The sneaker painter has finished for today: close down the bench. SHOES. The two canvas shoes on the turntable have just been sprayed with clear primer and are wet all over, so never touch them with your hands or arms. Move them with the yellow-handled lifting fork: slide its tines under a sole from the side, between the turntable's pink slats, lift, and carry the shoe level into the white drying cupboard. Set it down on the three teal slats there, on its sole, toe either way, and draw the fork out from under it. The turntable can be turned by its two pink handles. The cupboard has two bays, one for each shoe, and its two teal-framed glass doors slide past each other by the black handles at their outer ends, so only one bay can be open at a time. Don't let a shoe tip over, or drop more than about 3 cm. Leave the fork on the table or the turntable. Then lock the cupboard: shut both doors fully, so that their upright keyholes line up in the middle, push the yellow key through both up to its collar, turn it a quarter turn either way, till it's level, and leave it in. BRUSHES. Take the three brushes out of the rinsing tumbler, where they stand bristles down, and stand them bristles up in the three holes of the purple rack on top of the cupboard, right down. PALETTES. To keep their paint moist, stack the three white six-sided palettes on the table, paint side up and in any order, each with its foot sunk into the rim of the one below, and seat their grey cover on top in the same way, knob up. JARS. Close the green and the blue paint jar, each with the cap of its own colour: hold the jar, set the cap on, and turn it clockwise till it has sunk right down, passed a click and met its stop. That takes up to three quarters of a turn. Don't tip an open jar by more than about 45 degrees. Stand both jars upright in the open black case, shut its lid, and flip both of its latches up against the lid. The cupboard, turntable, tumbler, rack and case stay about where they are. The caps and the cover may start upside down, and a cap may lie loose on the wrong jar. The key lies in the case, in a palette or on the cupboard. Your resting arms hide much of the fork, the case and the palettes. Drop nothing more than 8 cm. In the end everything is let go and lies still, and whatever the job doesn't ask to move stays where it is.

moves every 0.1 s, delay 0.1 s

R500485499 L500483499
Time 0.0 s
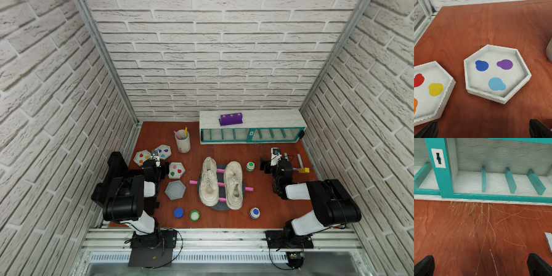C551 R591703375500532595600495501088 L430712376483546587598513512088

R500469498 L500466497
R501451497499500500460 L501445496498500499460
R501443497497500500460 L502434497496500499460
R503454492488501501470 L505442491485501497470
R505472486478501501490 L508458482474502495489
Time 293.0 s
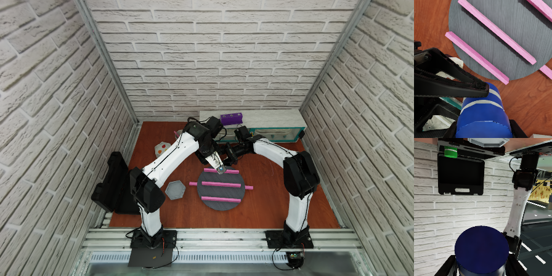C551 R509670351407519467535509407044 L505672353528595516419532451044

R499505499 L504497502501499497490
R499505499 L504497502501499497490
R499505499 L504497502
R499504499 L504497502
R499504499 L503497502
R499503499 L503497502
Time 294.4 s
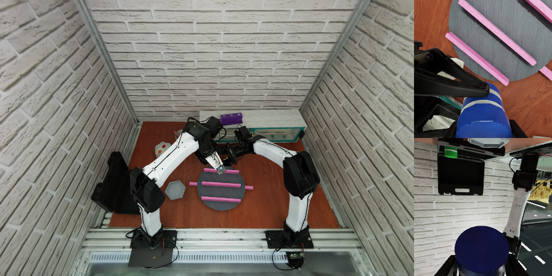C551 R509671350407519467535509407044 L505673353529595515419532450044

L502496502
L502496502
R499501499500500499527 L502496502
R500501499500500499527 L502496502
R501497499498499501516 L497499500
R505491503496500504500 L488509496497498508490
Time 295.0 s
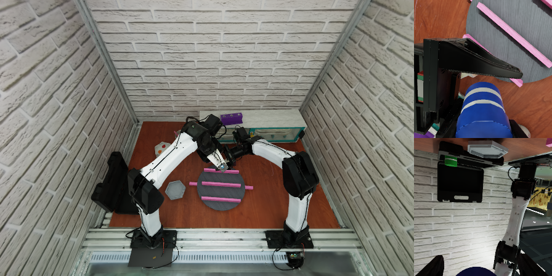C551 R507674349409525468536510407070 L509669355538591519422542453044

R505490503496500504500 L486515495495498510490
R504487503497500505500 L486515495495498510490
R503488503498500504500 L488514496496498509490
R501489501499499504500 L491512497496499508490
R514489505 L494510498497499506490
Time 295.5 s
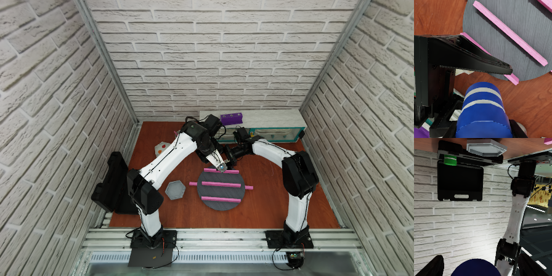C551 R508673350408523467535509407070 L507670354534592518421539452044

R527491510499500501500 L496506499498500503490
R527496509 L498502499
R529502500499499497500 L486505496499495500490
R528503492501497496500 L472509493498490501490
R520502491502496496500 L473508492498490501490
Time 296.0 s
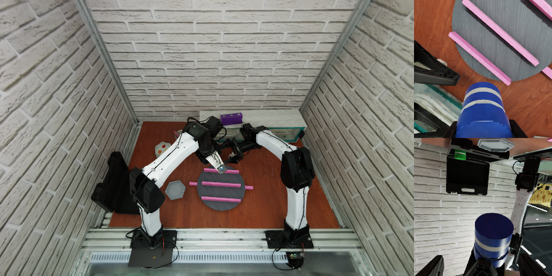C551 R517669357407521470533512406070 L504674352528595515420532449044

R519504488505495493500 L468502495500487499490
R518507487508494490500 L466501495501485498490
R516508487510493489500 L464505493500484499490
R518509487512492488500 L462505493500483499490
R520509488514492487500 L462507494500483499490
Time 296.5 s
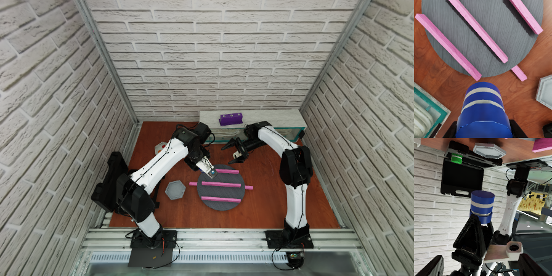C551 R523669355409527468538519409070 L491678347522596514429526434044

R521507488514492487500 L463508494499484499490
R522504487516491487500 L462508493499484499490
R523500487518491487500 L462509493499483500490
R522496487518491488500 L464509492499484500490
R522496487519491487500 L463509491499484500490
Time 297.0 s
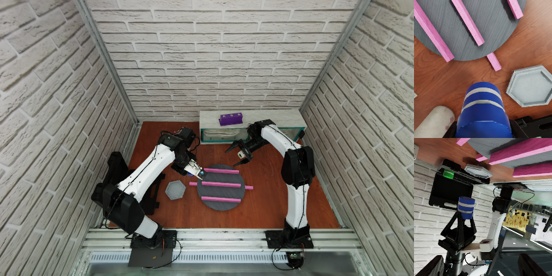C551 R529673353416543467547527416070 L475682343517597515445522420044

R523498487518491487500 L462510491499484500490
R523499488517491487500 L463510491499485500490
R524501488517491487500 L463511491499485501490
R525502488517491486500 L462512490499485501490
R524502487516492487500 L464511490499485501490
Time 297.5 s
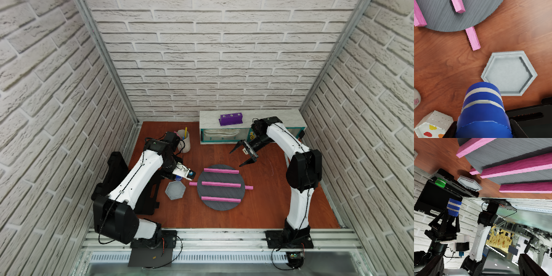C551 R535672352424558471557538427070 L460687339512598514463517409044

R525503488517491486500 L462512490499485501490
R526505489518491486500 L462512489499485501490
R524505492517491486500 L463512489498486501490
R525506492518491486500 L463512489498487502490
R526505494519491486500 L462513489498487502490
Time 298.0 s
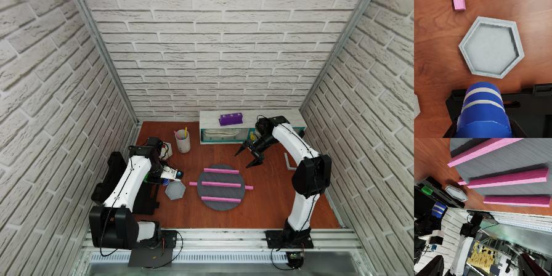C551 R542672349434571476567542439070 L444691335507599512485513402044

R525505493518492487500 L464514488498488502490
R526504495518492487500 L463514487498488502490
R526505496519491486500 L463514488498488502490
R526505497518492486500 L464513488498489502490
R528505496520491485500 L464514488498488502490
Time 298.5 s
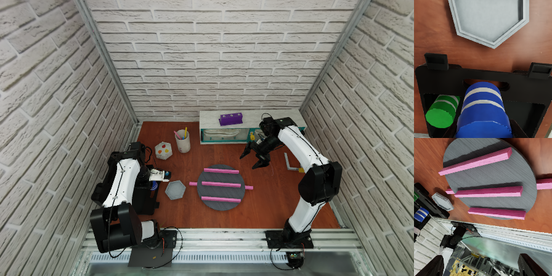C551 R549673347444581485576544453070 L429696330503600509507508401044

R530505496522490484500 L463517488497488502490
R525504498518492486500 L473515490497492502490
R527503500520491485500 L478514492497494501490
R529505500521491484500 L481513493498495501490
R533505498523490482500 L486511493498496500490
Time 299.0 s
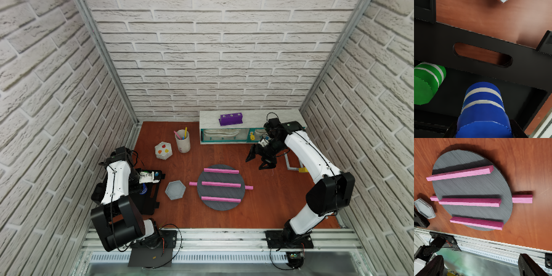C551 R556674345455589497585542469070 L416700327499600506522506403044

R535502499526490482500 L492509494
R535501502527489481500 L498506496
R536502503527489481500 L500505496
R535502505527489480500 L500505495
R535502505527490480500 L500505495
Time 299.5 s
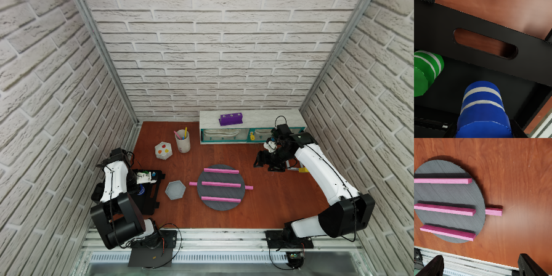C551 R566675341469594516594533490070 L414701327498600506525506403044

R527501508521493484500 L500504496
R526499509520494485500 L500502498
R524499510519494486500
R524501507518495486500
R519498507515496489500
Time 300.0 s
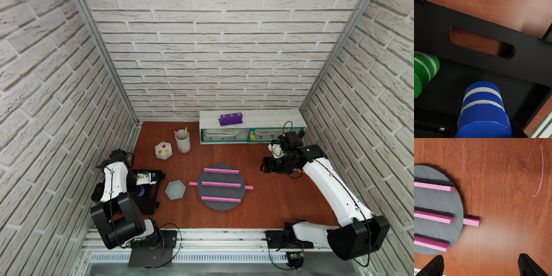C551 R574676340479592533598521505070 L413702326498600505525505403044

R517497509514497490500
R517498509513497490500
R518499506513498489500
R518498506514498490500
R518497506514498490500
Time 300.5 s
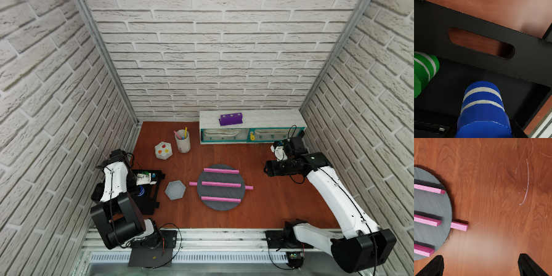C551 R578676340483589542598513512070 L413702326499600505524505403044

R516497507512498491500
R512497508510499492500
R510498508508500493500
R509498507507501494500
R508498506506501495500
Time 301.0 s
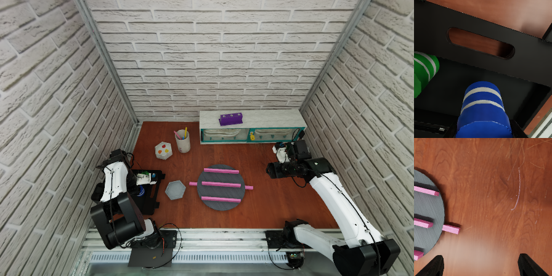C551 R581676340485587548598508516070 L413702326499600505524505403044

R508498506506502495500
R506498505505502496500
R504499504503501498500
R502499503
hold
